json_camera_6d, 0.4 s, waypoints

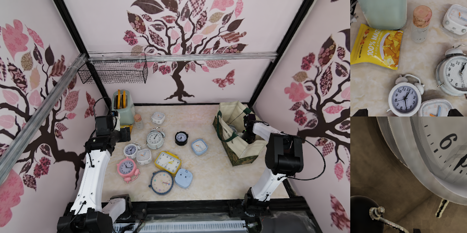R 431 178 946, 13 54 83, 48 -77 42, 7. L -278 83 767, -5 -6 100, 100 -7 5, 70. Camera 891, -1 -64 -77
{"right": {"position": [0.431, 0.178, 0.946], "rotation": [-0.868, -0.348, 0.355, 0.481, -0.768, 0.422], "gripper": 0.007}, "left": {"position": [-0.278, 0.083, 0.767], "rotation": [-0.065, -0.996, -0.068, 0.996, -0.068, 0.050], "gripper": 0.070}}

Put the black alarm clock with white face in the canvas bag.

{"right": {"position": [0.432, 0.172, 0.945], "rotation": [-0.867, -0.353, 0.352, 0.482, -0.774, 0.411], "gripper": 0.000}, "left": {"position": [-0.278, 0.083, 0.767], "rotation": [-0.065, -0.996, -0.068, 0.996, -0.068, 0.050], "gripper": 0.070}}
